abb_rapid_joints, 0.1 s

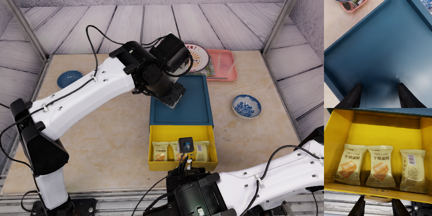R joints 105 84 75 -90 41 104, 54 -70 200, 67 4 -74, 7 -100 0, 37. L joints -54 108 115 -69 -7 -13, 285 -46 235, 36 -29 -89, -63 -77 -1, 53. Camera -117 -8 747, 57 -2 -82, -3 -100 0
T_ROB_R: MoveAbsJ [105.1,84.3,74.7,-89.6,41.1,103.5], vmax, fine, tool0;
T_ROB_R: g_MoveTo 36.8;
T_ROB_L: MoveAbsJ [-54.1,108.5,114.5,-69.5,-6.6,-12.5], vmax, fine, tool0;
T_ROB_L: g_MoveTo 53.0;

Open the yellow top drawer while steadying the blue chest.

T_ROB_R: MoveAbsJ [107.0,84.8,77.3,-91.2,34.5,103.9], vmax, fine, tool0;
T_ROB_R: g_MoveTo 62.0;
T_ROB_L: MoveAbsJ [-54.0,110.4,118.7,-73.9,-6.0,-12.7], vmax, fine, tool0;
T_ROB_L: g_MoveTo 52.0;
